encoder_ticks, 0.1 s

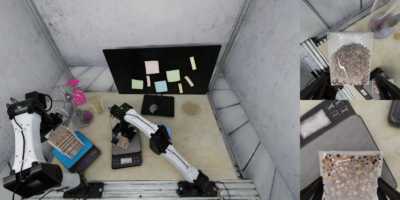R joints 52 155 158 -93 -17 -105, 273 116 66, -23 17 -96, 42 91 6, 86. L joints 24 79 94 -92 -7 -35, 216 427 267, 15 21 -97, 87 -50 3, 87. Camera -132 -55 882, 66 0 -75, -1 -100 -1
2644,3815,3841,987,1853,855,86,2322,2949,3117,1000,1965,1649,87

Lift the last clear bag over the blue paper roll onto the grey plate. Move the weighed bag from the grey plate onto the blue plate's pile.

2642,3751,3789,986,1852,872,87,2322,2949,3114,1004,1966,1650,87
